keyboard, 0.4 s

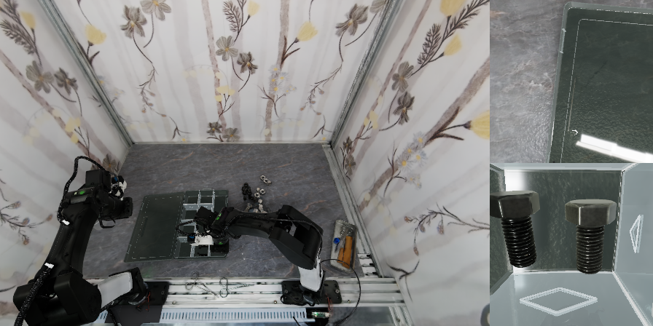R -111 857 285, -20 98 -1, -4 0 100, 20. L -441 725 366, -5 95 32, 99 0 17, 20. Camera 887, 0 77 64, 100 0 0

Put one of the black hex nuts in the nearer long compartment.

R> d1 f1 x20 L> x1
